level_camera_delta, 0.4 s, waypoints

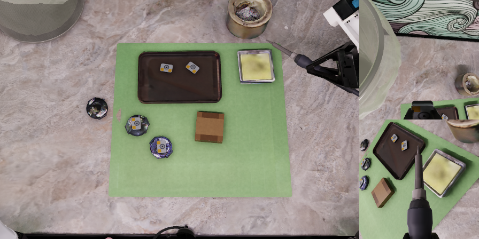R 246 735 349, -76 63 18, 59 54 60, 18. L -165 510 464, 24 66 71, 96 -27 -7, 17. Camera 859, -1 95 32, 100 1 0

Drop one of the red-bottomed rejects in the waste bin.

R500500500500500500482 L447511542510495516493
